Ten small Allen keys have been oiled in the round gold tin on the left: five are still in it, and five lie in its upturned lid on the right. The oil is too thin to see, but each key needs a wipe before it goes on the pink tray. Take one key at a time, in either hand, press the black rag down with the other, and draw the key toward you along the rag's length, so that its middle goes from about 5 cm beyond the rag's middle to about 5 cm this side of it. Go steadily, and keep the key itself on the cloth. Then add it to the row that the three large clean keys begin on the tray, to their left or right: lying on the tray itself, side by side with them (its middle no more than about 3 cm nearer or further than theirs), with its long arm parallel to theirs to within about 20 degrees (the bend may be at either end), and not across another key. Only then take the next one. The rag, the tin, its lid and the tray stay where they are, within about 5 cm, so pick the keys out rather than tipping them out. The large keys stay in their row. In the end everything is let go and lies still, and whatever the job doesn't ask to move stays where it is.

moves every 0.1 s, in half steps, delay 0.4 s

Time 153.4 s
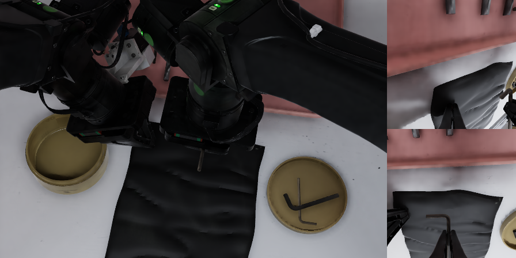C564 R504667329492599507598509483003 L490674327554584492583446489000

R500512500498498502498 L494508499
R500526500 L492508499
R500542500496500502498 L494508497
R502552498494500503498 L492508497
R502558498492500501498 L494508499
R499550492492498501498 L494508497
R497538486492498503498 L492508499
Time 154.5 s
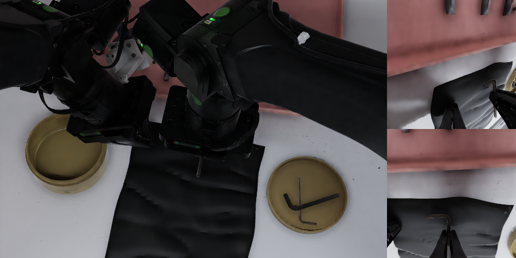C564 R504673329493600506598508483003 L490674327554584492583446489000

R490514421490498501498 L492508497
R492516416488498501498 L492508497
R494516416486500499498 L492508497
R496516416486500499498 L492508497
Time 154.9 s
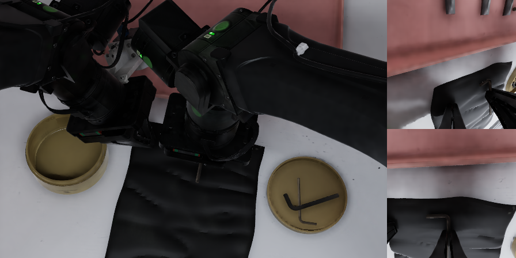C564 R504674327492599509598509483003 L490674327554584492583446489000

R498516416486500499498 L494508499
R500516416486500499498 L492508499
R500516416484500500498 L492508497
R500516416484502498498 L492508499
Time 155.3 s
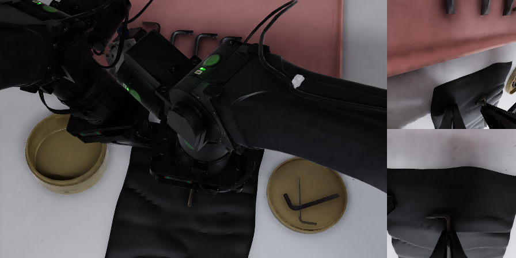C564 R501673319492599511598510484003 L490674327554584492583446489000

R500516416486502497498 L492508497
R502516415486502497498 L492506497
R507512427486500497498 L492508497
R508510439486500497498 L492508497
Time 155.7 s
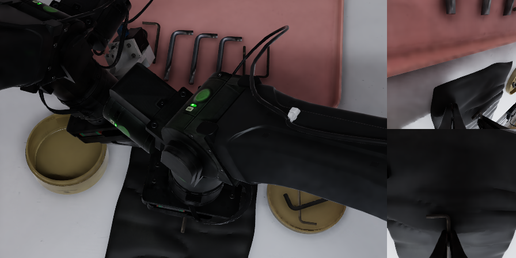C564 R499673311491599511598511485003 L490674327554584492583446489000

R512482455486502497498 L492508497
R514456462486500497498 L492506497
R528436481488500497498 L492508497
R533422509496500500498 L494506499
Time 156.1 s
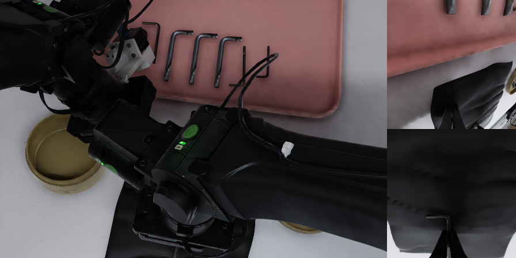C564 R497673304491599511598511485003 L490674327553584492583446489000

R548438556504498502498 L492506497
R563462590508496497498 L492506497
R575484631513492493498 L492508497
R577492655517488490498 L492508497
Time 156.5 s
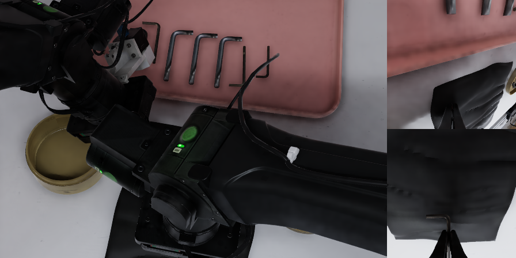C564 R499669300493600506598507484003 L490674327553584492583446489000

R575500674521484490498 L492508497
R578508679523482488498 L492508497
R573510678523480488498 L492506497
R569506678525480488498 L492506497
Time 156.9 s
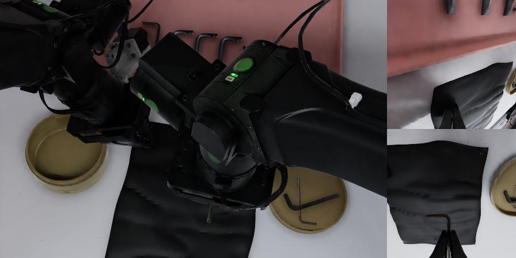C564 R509662315493599511598509481003 L490674327553584492583446489000

R556504661523482490498 L492506497
R550504642521482492498 L492508497
R536506599513484493498 L492506497
R523508568510486495498 L492506497
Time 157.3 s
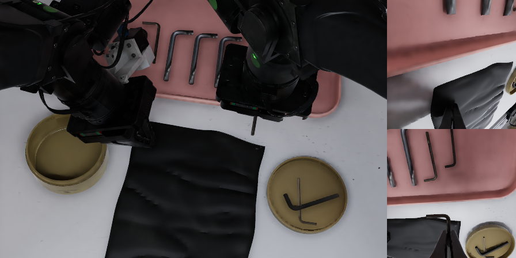C564 R522662343498598520598506483003 L490674327553584492583446489000

R510516539506490497498 L492506497
R506524525504492498498 L492506497
R508528521504494500498 L492508497
R508532519 L492508497
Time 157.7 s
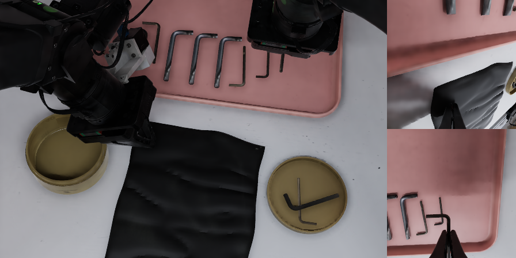C564 R531662364501596529599503487003 L490674327553584492583446489000

R510530515 L492508497
R509530511 L492508497
R505526508 L492506497
R505526506 L492508497
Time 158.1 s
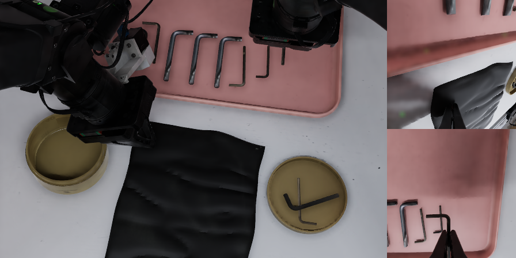C564 R531662367500595531599503490003 L490674327554584492583446489000

R505524506 L492508497
R504524504 L492508497
R504522502 L492506497
R502514502 L492506497
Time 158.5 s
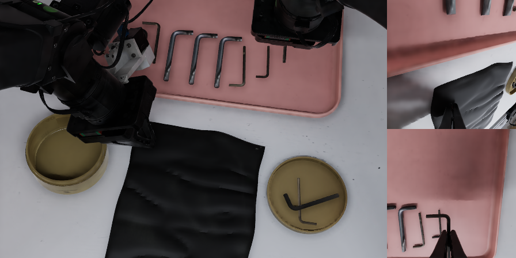C564 R531663368500595532599503491003 L490674327554584492583446489000

R500504502 L492508497
L492508497
L492506497
L492508497
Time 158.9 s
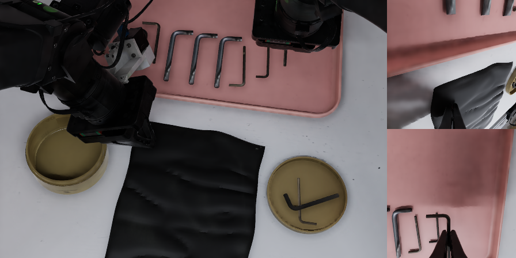C564 R532666368500595531600502491003 L490674327554584492583446489000

L492508497
L492508497
L492508497
R500504500 L492506497
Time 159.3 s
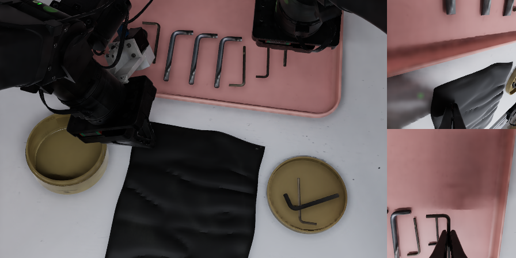C564 R532667368500595532600503492003 L490674327554584492583446489000

R500512500 L492508497
R500524502 L492508497
R500534504 L492506497
R500534504 L492508497
R498534504 L492506497
R498522504 L492508497
R497512506 L492508497
R496506504 L492508497
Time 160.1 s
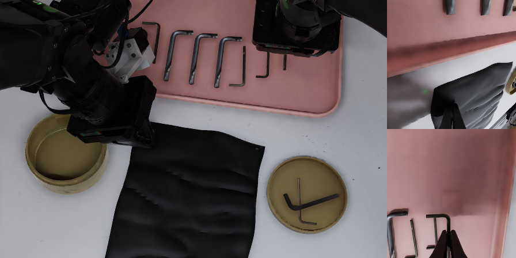C564 R532669368500595531600503492003 L490674328554584492583446489000

R498504504 L492506497
R498506502500500500514 L492508497
R498506502500500500508 L492506497
R500504502500500500505 L492506497
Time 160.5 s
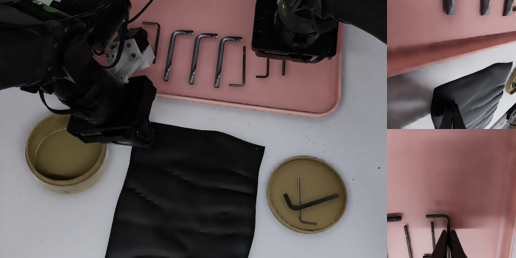C564 R532672368500595531600503491003 L491674328554584492583446489000

R500504500 L492508497
L492508497
L492508497
L492508497
